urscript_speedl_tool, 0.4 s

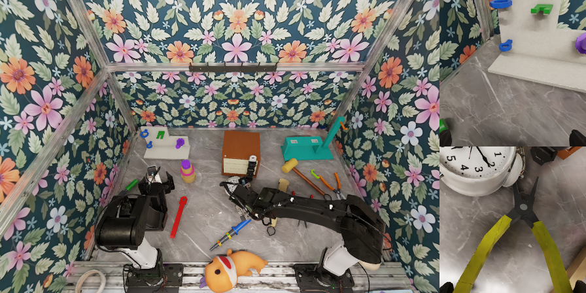R 133 810 359, 7 88 48, 90 -26 35, 93. L -291 798 485, -32 25 92, 95 6 31, 93. Camera 889, 0 77 64, 100 1 0

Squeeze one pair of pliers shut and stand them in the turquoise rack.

speedl(in_tool([0.007, 0.011, -0.007, 0.20, -0.02, -0.65]), a=5) # right
rq_move(0) # right
speedl(in_tool([0.000, 0.000, 0.000, 0.00, 0.00, 0.00]), a=5) # left
rq_move(0) # left
